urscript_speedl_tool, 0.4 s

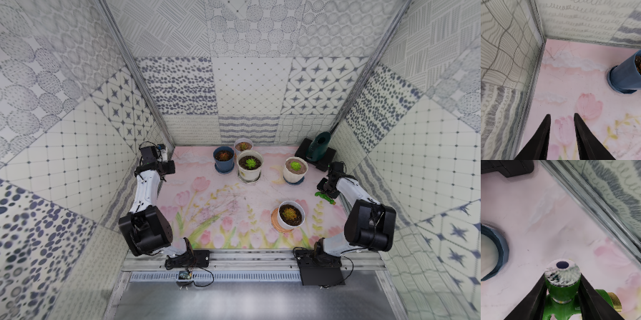R 471 799 409, 24 94 25, 71 1 -71, 38. L -379 676 492, -8 76 64, 99 -1 14, 36. Camera 887, 0 78 62, 100 0 0

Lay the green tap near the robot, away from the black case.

speedl(in_tool([-0.140, -0.222, -0.092, 0.17, 0.00, -0.54]), a=5) # right
rq_move(255) # right
speedl(in_tool([0.000, 0.000, 0.000, 0.00, 0.00, 0.00]), a=5) # left
rq_move(154) # left
